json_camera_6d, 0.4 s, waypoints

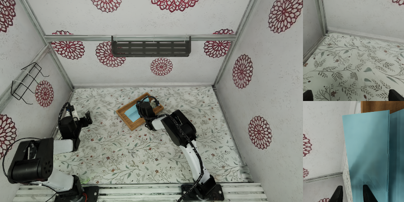R -86 19 1040, -41 -47 78, 20 79 57, 27. L -425 81 917, -16 -53 83, 98 -21 6, 92. Camera 875, 0 -64 -77
{"right": {"position": [-0.086, 0.019, 1.040], "rotation": [0.892, -0.388, 0.233, 0.196, 0.795, 0.574], "gripper": 0.027}, "left": {"position": [-0.425, 0.081, 0.917], "rotation": [-0.142, -0.820, -0.555, 0.976, -0.208, 0.058], "gripper": 0.092}}

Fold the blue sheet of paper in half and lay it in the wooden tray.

{"right": {"position": [-0.064, 0.018, 0.997], "rotation": [0.882, -0.416, 0.222, 0.261, 0.823, 0.505], "gripper": 0.042}, "left": {"position": [-0.425, 0.081, 0.916], "rotation": [-0.142, -0.819, -0.556, 0.976, -0.208, 0.058], "gripper": 0.092}}
